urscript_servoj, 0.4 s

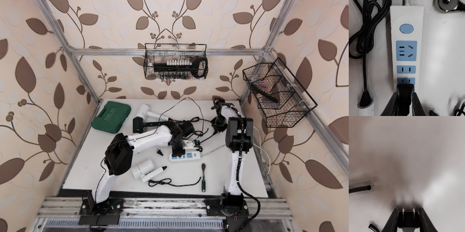R joints -3 132 103 -58 3 46, 452 -337 15, 5 -6 -100, -75 -66 0, 27. L joints -55 128 109 -63 4 30, 262 -81 77, 2 -16 -99, -100 -10 0, 18. Camera -121 -58 878, 63 1 -78, 1 -100 -1
servoj([-0.0443, 2.3008, 1.7968, -1.0087, 0.0593, 0.8054]) # right
rq_move(181) # right
servoj([-0.9636, 2.2329, 1.8981, -1.0997, 0.0745, 0.5165]) # left
rq_move(206) # left

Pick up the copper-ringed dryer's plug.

servoj([-0.0449, 2.2666, 1.7987, -1.0122, 0.0576, 0.8067]) # right
rq_move(206) # right
servoj([-0.9640, 2.2465, 1.8890, -1.0827, 0.0765, 0.5163]) # left
rq_move(255) # left
